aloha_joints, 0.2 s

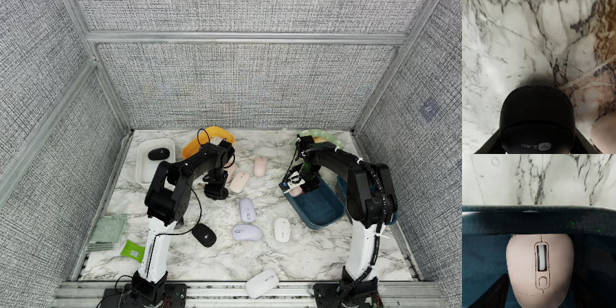R joints 11 118 87 -54 -2 -105, 394 -222 33, 7 4 -100, 89 44 8, 65. L joints -26 127 97 -61 1 -102, 372 119 21, -2 0 -100, 97 -25 -2, 59. Camera -130 69 881, 63 -1 -77, 0 -100 1
[-0.455, 2.223, 1.698, -1.061, 0.011, -1.774, 0.64, 0.199, 2.064, 1.510, -0.939, -0.027, -1.841, 0.70]

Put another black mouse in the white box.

[-0.456, 2.178, 1.850, -1.246, 0.011, -1.774, 0.42, 0.201, 2.016, 1.661, -1.127, -0.022, -1.841, 0.82]
